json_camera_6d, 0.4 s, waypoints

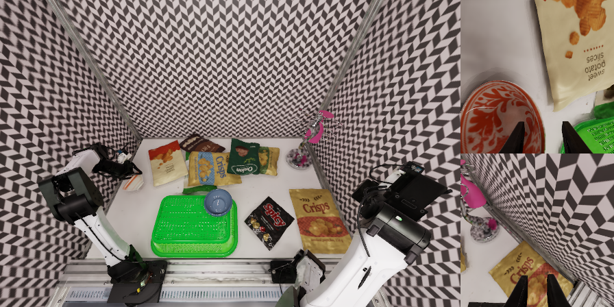R 432 116 479, 59 -7 81, 70 55 -46, 18. L -483 108 832, 40 36 84, 87 -43 -23, 38. Camera 793, -1 -64 -77
{"right": {"position": [0.432, 0.116, 0.479], "rotation": [0.411, -0.835, -0.366, 0.698, 0.547, -0.463], "gripper": 0.018}, "left": {"position": [-0.483, 0.108, 0.832], "rotation": [-0.282, -0.826, 0.488, 0.870, -0.434, -0.233], "gripper": 0.038}}

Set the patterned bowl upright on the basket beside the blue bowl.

{"right": {"position": [0.432, 0.115, 0.479], "rotation": [0.411, -0.835, -0.367, 0.698, 0.547, -0.463], "gripper": 0.019}, "left": {"position": [-0.481, 0.115, 0.835], "rotation": [-0.292, -0.812, 0.506, 0.860, -0.454, -0.232], "gripper": 0.041}}
